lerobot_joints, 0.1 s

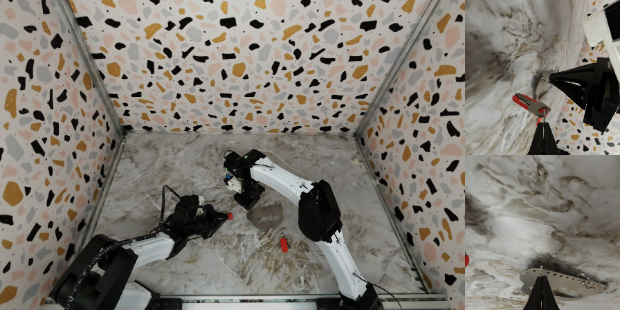R joints 41 137 122 -80 0 -5, 329 -11 46, -8 -7 -99, 72 -69 -1, 2. L joints -28 80 23 24 26 -79, 271 79 78, 46 -74 -49, 34 -36 87, 2. Camera -115 75 875, 64 -2 -77, -1 -100 2
{"right_j1.pos": 41.2, "right_j2.pos": 137.4, "right_j3.pos": 121.8, "right_j4.pos": -80.5, "right_j5.pos": -0.4, "right_j6.pos": -4.7, "right_grip.pos": 2, "left_j1.pos": -28.4, "left_j2.pos": 79.7, "left_j3.pos": 22.6, "left_j4.pos": 24.0, "left_j5.pos": 26.2, "left_j6.pos": -79.1, "left_grip.pos": 2}

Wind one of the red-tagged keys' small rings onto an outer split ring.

{"right_j1.pos": 41.3, "right_j2.pos": 137.3, "right_j3.pos": 121.1, "right_j4.pos": -80.6, "right_j5.pos": -0.4, "right_j6.pos": -5.0, "right_grip.pos": 0, "left_j1.pos": -28.7, "left_j2.pos": 79.6, "left_j3.pos": 22.8, "left_j4.pos": 24.3, "left_j5.pos": 25.6, "left_j6.pos": -79.5, "left_grip.pos": 0}
